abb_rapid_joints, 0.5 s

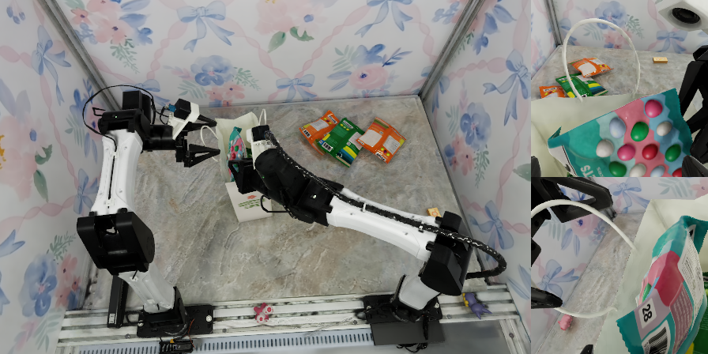R joints 57 96 83 -10 13 38, 313 109 294, 68 62 -39, 42 -76 -49, 32. L joints 3 105 106 -76 75 75, 372 165 326, 12 -96 -26, -99 -12 1, 83. Camera -103 46 970, 49 0 -87, -5 -100 -2
T_ROB_R: MoveAbsJ [57.2,95.9,82.9,-10.4,13.5,37.5], vmax, fine, tool0;
T_ROB_R: g_MoveTo 31.9;
T_ROB_L: MoveAbsJ [3.1,104.9,105.6,-76.1,74.9,74.8], vmax, fine, tool0;
T_ROB_L: g_MoveTo 83.2;

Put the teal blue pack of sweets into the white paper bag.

T_ROB_R: MoveAbsJ [58.4,90.2,81.0,-14.9,16.2,37.4], vmax, fine, tool0;
T_ROB_R: g_MoveTo 32.0;
T_ROB_L: g_MoveTo 81.2;
